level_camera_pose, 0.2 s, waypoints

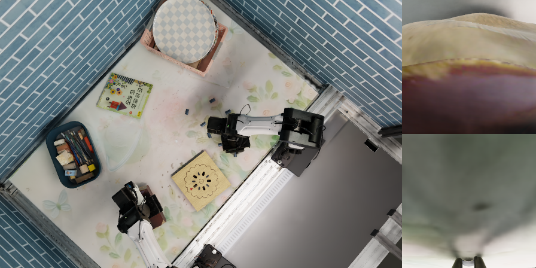R 131 1269 48, 7 89 -45, 99 -1 13, 11. L -210 1231 -170, 1 100 -1, 87 0 50, 75. Camera 1283, 0 100 9, 100 0 0
R533817262507589455599499513011 L447808207501600499587500550075

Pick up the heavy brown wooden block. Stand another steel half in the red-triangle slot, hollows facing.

R533817262507589455599499513002 L448808207501600498587500550034
